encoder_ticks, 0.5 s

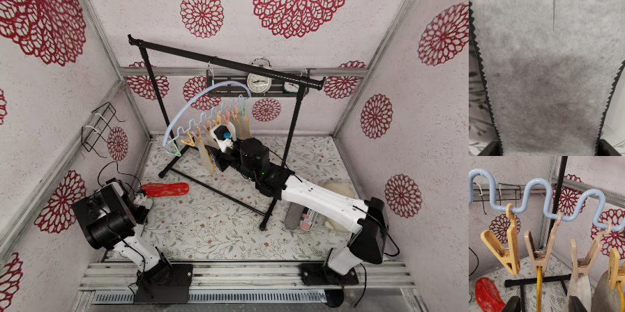R joints 54 95 85 5 7 -6, 322 120 395, 68 73 -8, 74 -66 14, 38. L joints 38 100 55 -49 -3 42, 204 475 19, -8 0 -100, -9 -100 1, 67. Camera -121 49 865, 64 0 -77, -1 -100 0
2661,3127,3020,2102,2129,1976,38,2477,3191,2671,1493,2010,2529,67

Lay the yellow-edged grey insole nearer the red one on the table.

2661,3129,3020,2100,2129,1976,37,2487,3147,2676,1474,2031,2541,73
